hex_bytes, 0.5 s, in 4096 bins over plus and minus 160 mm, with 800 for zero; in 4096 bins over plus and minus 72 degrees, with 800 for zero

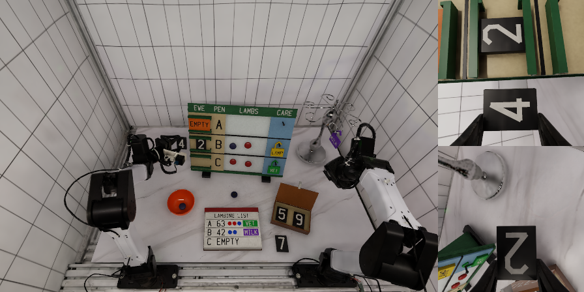R 426 711 459, 0 87 49, 49 43 -76, 43. L -186 714 619, 62 28 74, -6 95 -30, 59. Camera 885, 0 76 65, 100 1 0

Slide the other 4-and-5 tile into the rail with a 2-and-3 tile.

800800800800800800A6C8087FF8008007FC7FE7C6
